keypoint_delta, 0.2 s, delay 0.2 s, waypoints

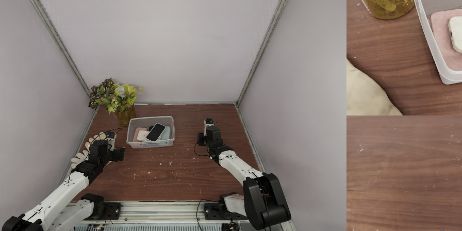R 166 737 494, -8 60 80, 100 9 4, 51. L -336 741 419, 1 61 79, 98 14 -13, 95. Camera 871, -1 75 66, 100 2 0

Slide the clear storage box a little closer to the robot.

R393468581499584378489584378 L558399474545545353583579455
